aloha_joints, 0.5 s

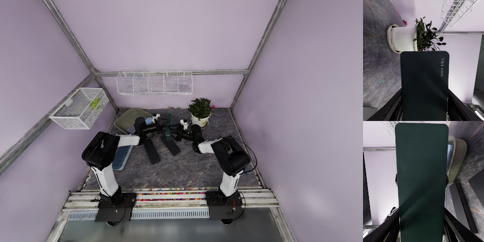R joints 27 107 46 60 -44 92, 364 9 189, 35 94 -2, -3 -1 -100, 68. L joints -18 113 57 54 52 -87, 422 25 187, 33 -94 -2, 1 -2 100, 68. Camera -54 -63 794, 63 -1 -77, -2 -100 0
[-0.318, 1.975, 0.991, 0.935, 0.916, -1.522, 0.76, 0.479, 1.859, 0.803, 1.048, -0.764, 1.606, 0.76]

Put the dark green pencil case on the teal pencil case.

[-0.318, 1.975, 0.991, 0.935, 0.916, -1.522, 0.30, 0.479, 1.859, 0.803, 1.048, -0.764, 1.606, 1.00]
